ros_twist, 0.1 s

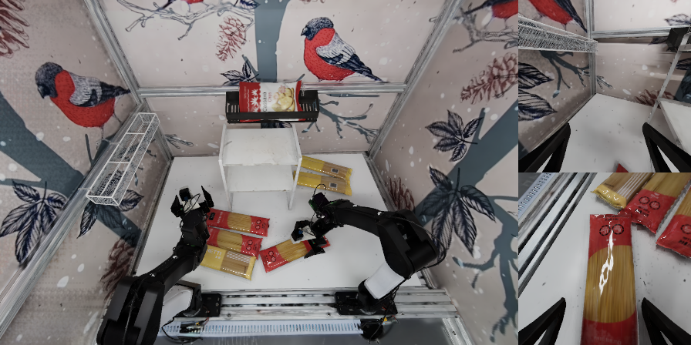R 199 -100 54, -25 56 -79, 92 38 -2, 94. L 339 327 225, 93 37 -1, 37 -93 4, 94. Camera -118 58 900, 64 0 -77, -1 -100 -1

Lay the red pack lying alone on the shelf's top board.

right_twist: {linear: {x: -0.009, y: 0.023, z: -0.064}, angular: {x: 0.00, y: 0.00, z: 0.00}}
right_gripper: {position: 0.094}
left_twist: {linear: {x: 0.000, y: 0.000, z: 0.000}, angular: {x: 0.00, y: 0.00, z: 0.00}}
left_gripper: {position: 0.094}
